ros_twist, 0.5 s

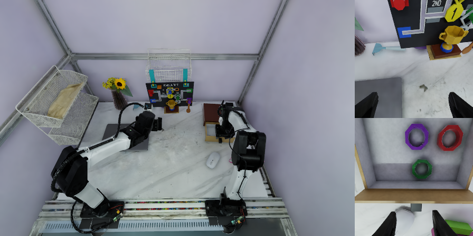R 363 -333 85, 5 1 -100, -6 -100 -1, 47. L 418 81 196, 86 -9 -50, -10 -100 0, 90. Camera -130 -54 881, 63 -1 -78, -1 -100 1

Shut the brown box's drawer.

right_twist: {linear: {x: -0.001, y: 0.000, z: 0.000}, angular: {x: 0.00, y: 0.01, z: 0.00}}
right_gripper: {position: 0.048}
left_twist: {linear: {x: -0.130, y: 0.190, z: 0.030}, angular: {x: 0.04, y: 0.24, z: -0.21}}
left_gripper: {position: 0.091}
